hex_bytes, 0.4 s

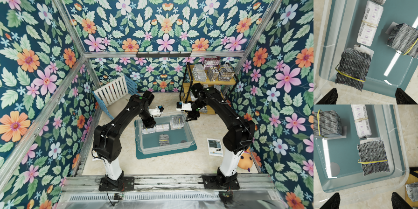R 198 698 476, -35 94 3, 8 -1 100, 69. L -48 720 441, 20 98 9, 44 -1 -90, 78. Camera 885, 0 77 63, 100 0 0

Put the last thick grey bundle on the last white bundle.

6EF7FC6F569DA75A5D3F086E9787FF8B679946B255
